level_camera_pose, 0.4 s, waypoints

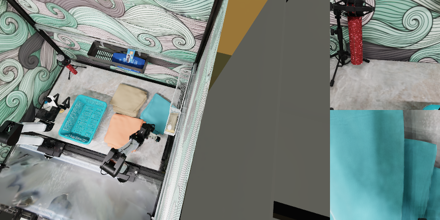R -95 1243 245, 38 77 51, -46 64 -61, 51. L -769 1118 459, 30 4 95, 95 -8 -30, 94. Camera 1284, 0 95 30, 100 0 0
R476811311538577551454564439051 L308780365530504595595492470094

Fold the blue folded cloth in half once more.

R479811315540574554456567441000
